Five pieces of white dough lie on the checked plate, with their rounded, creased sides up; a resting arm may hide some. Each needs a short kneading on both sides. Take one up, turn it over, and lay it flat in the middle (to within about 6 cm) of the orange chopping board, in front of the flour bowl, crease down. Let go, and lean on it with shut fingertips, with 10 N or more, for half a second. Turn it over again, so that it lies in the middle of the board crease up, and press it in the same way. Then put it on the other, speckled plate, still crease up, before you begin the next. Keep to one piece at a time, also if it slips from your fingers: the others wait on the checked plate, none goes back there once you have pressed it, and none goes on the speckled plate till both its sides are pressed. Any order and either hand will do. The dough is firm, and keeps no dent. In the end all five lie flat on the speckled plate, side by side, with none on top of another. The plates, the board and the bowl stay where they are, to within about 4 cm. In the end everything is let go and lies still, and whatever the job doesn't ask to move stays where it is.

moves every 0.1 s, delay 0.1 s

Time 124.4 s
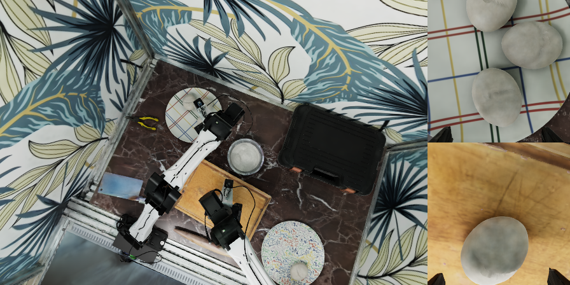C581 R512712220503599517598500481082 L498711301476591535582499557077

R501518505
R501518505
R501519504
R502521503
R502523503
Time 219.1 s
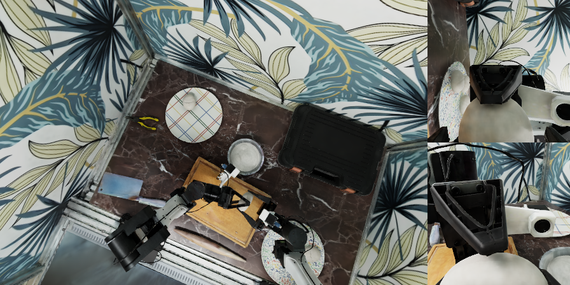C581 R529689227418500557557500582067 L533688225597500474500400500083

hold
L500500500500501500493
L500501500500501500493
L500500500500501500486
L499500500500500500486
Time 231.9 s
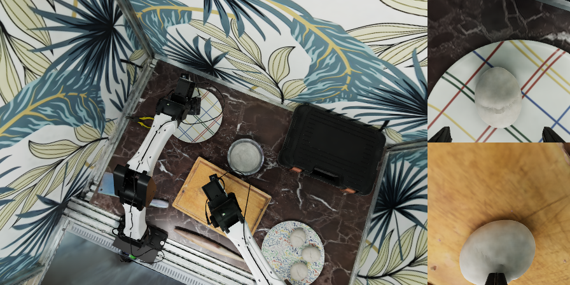C581 R512713221500600499594501534000 L476711323504591542600500491079

R499492504
R499490504 L502499500
R500488503
R501489501 L502499500
R502490500
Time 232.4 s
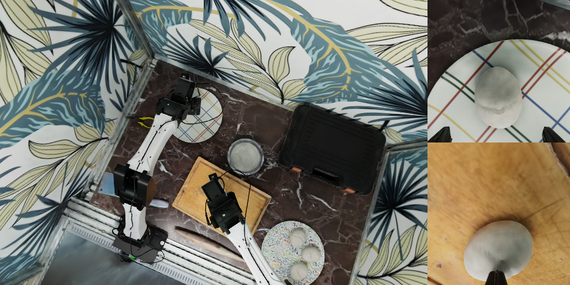C581 R511711222499600500594501534000 L476711323504591542600500491079

R502491500
R502493500
R502495500
R501496500
R501497500
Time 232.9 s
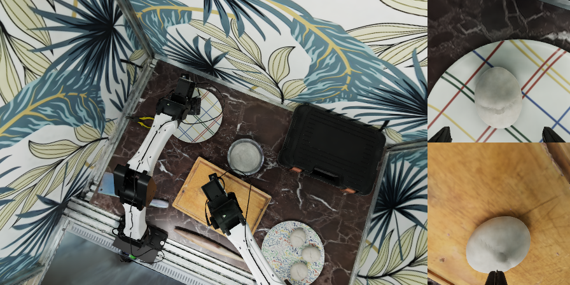C581 R511709222499600500594501534000 L476711323504591542600500491079

R501497500
R501498500
R501498500
R501498501
R501498501
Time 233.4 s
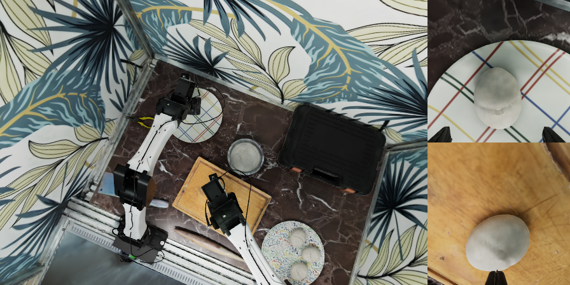C581 R511709222499600500594501534000 L477711323504591542600500491079

hold
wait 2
R501502501500501499540
R501505501500501499540
R501508501500501500540
R500511501500500500540
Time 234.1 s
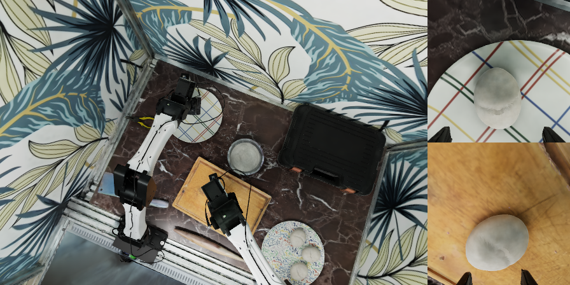C581 R511708222499600500594501534042 L477711323504591542600500491079

R500514500500500500539
R501515500499500500521
R500518500500501500505
R500519501
R500521501
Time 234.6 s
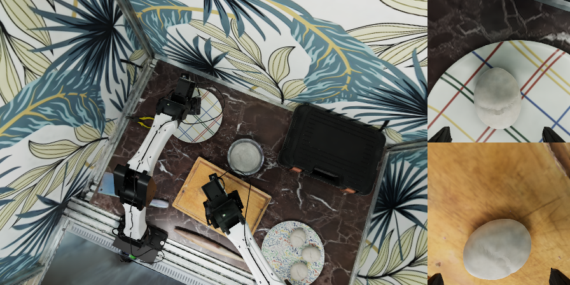C581 R511712222499600500594501534085 L477711323504591542600500491079

R500518502
R499516503
R500517502
R500517501
R501518501
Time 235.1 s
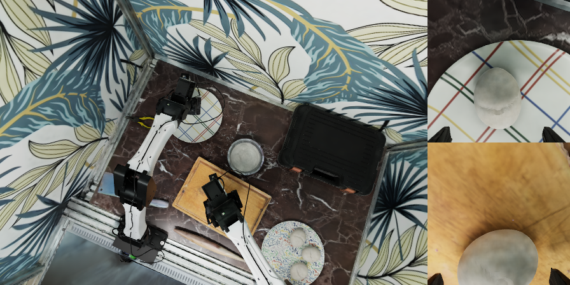C581 R511716222499600501594501534085 L477711323504591542600500491079

R501516500
R501514500
R501512500
R502511499
R502512499
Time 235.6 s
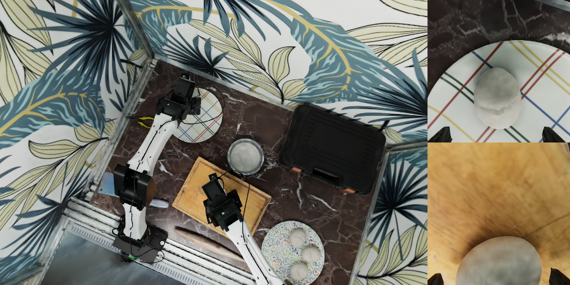C581 R511717222498600502594501534085 L477711323504591542600500491079

R502512499
R502510499
R501508499
R501507499
R501505499
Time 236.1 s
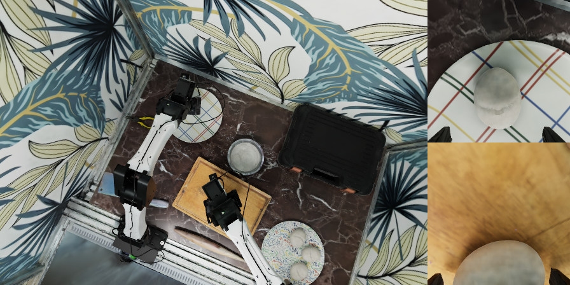C581 R511719222499600501594501534085 L477711323504591542600500491079

R500503499
hold
hold
hold
R500500500499500500493
R500500500499500500493
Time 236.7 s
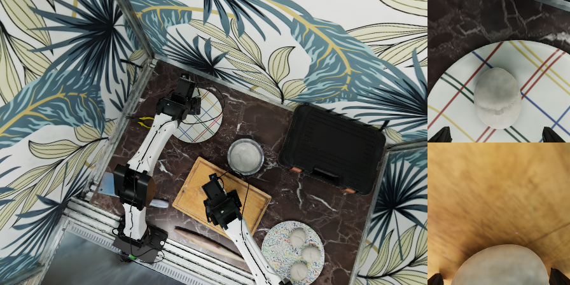C581 R511720222499600501594501533084 L477711323504591542600500491079

R500499500499499500486
R500497500500499500486
R499496500500499500486
R499496500500500500486
R499496501500500501486
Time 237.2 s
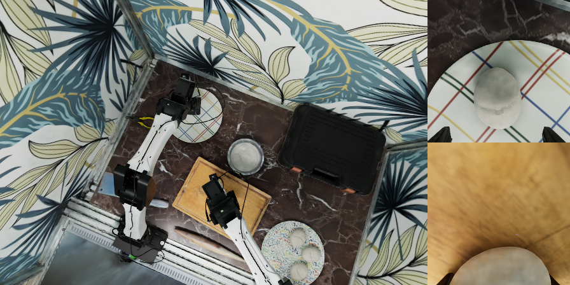C581 R511721222500600500594500533064 L477711323504591542600500491079

R499497501501500501486
R499497501501500501486
R499497501501500500493
R499498501501500500493
R499498501501500501493
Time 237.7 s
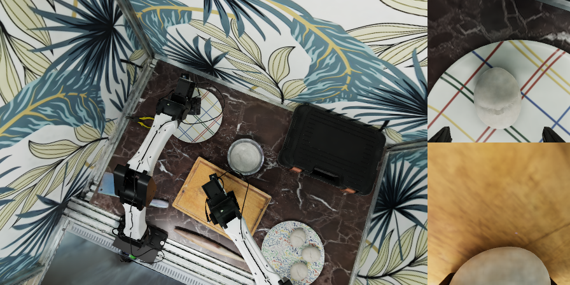C581 R511721222500600499594500533062 L477711323504591542600500491079

R500498501
R500498501
R499498501
R499485501
R500473501
R508467492
R516467483501501500490
R525473471
R529476467
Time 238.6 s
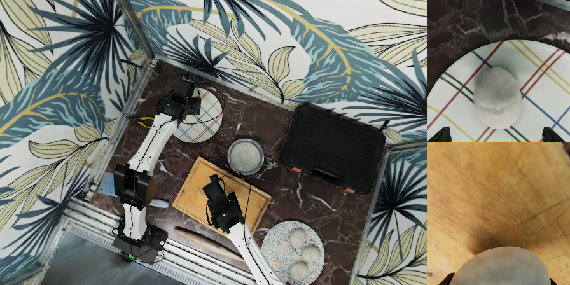C581 R513714220499600501594500533062 L477711323504591542600500491079

R531483468500502500490
R530487471
R528490473
R526491474502501501490
R526493473
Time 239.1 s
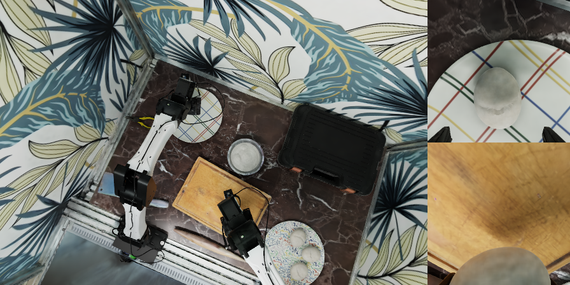C581 R525708206501600499595500531062 L477711323504591542600500491079

R527494473
R527496472
R527496473501500501490
R527498472
R527499472501500500490
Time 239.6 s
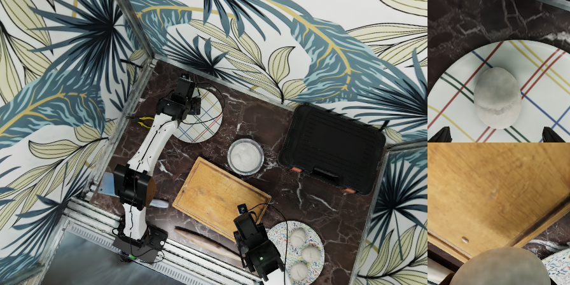C581 R536706194500600499596500529062 L477711323504591542600500491079

R527501471
R527502471
R528503471501500500490
R528504470
R527505470
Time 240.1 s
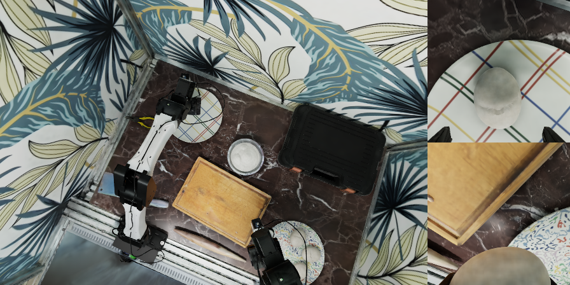C581 R547706182500600500596500527062 L477711323504591542600500491079

R527506470500499500490
R527507469
R528509468499499499490
R528511466
R528513466497499499490
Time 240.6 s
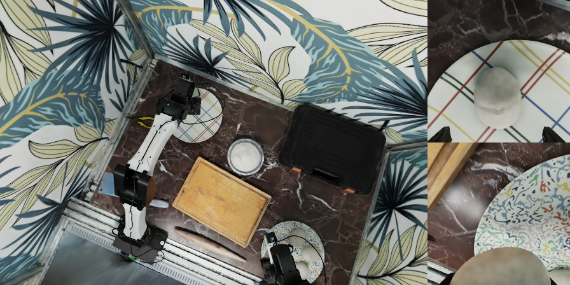C581 R558708172499600503597500525062 L477711323504591542600500491079

R526517467497498499490
R522519471497498499490
R515517477497496500490
R508518486498496500490
R503518493498496500490
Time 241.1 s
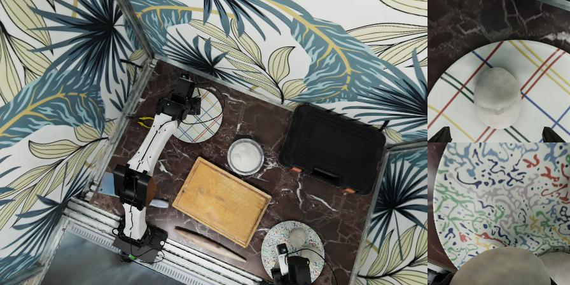C581 R567713161500600502597499522062 L477711323504591542600500491079

R500520497499497500490
R499514499
R500513501
R500512500
R500513499
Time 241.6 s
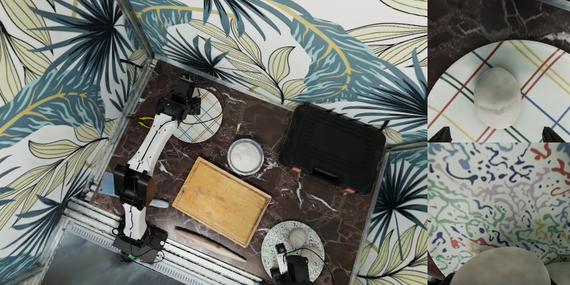C581 R568719160500600502597499525062 L477711323504591542600500491079

R500514498
R500513498
R500513498
R500510498
R500507498
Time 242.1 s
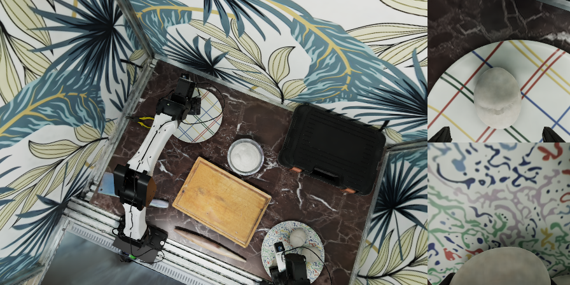C581 R568722160500600501597499525062 L477711323504591542600500491079

R500505498
R500505497
R500505496
R500505496
R500504496
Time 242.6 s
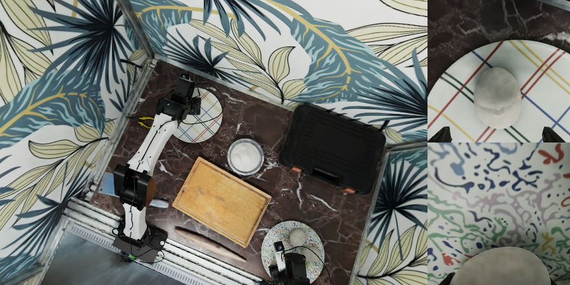C581 R568723161500600502597499525062 L477711323504591542600500491079

R500502498
hold
hold
hold
R500500499500500500518 L500504503
R500500499500500500518 L501507505
